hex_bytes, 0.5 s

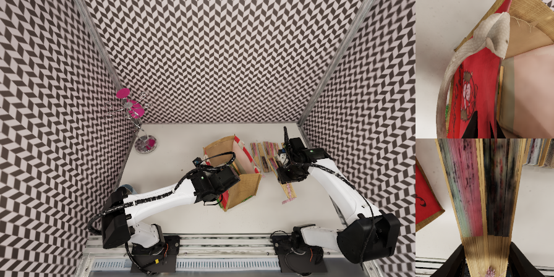R 340 720 351, 1 99 16, 99 -3 15, 48. L 25 679 351, 10 71 69, 74 -52 42, 12. Camera 872, -1 77 64, 100 1 0

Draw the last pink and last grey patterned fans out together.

5D4874C0F7F475F8B6F38800800800800800800FFF
